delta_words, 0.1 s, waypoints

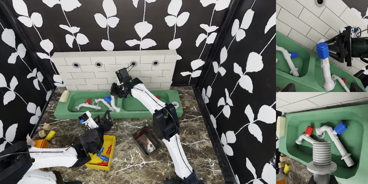R -153 702 617, -60 71 36, 79 61 12, 18. L -182 674 441, 5 5 100, 79 -61 -1, 70. Camera 889, 0 74 67, 100 0 0

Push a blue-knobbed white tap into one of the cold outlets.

R left 17 up 16 tipnear 1 cw 5 tipleft 5 close 18 L left 1 tipaway 0 open 1
